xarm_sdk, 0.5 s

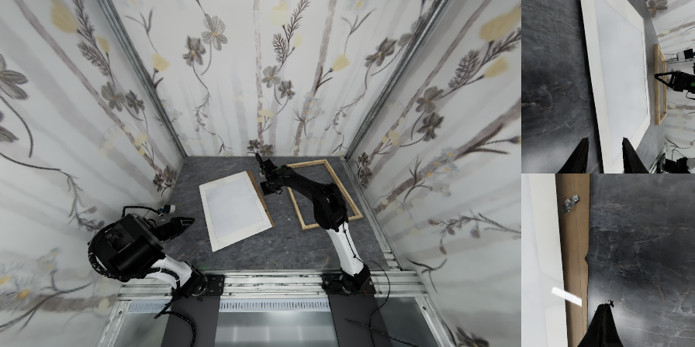R 432 17 44, 22 21 -95, 38 -92 -12, 0. L 246 387 71, 59 -63 -51, 11 -57 82, 32. Camera -55 61 802, 63 -1 -77, -1 -100 1
right.set_servo_cartesian([431.6, 17.3, 43.7, -173.1, -16.4, 20.5])
right.set_gripper_position(0)
left.set_servo_cartesian([245.6, 386.6, 70.7, 122.2, -15.2, 33.8])
left.set_gripper_position(290)

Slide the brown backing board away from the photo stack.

right.set_servo_cartesian([429.5, 19.4, 43.7, -173.0, -16.4, 20.8])
right.set_gripper_position(3)
left.set_servo_cartesian([245.9, 386.7, 72.2, 122.2, -15.5, 33.8])
left.set_gripper_position(286)
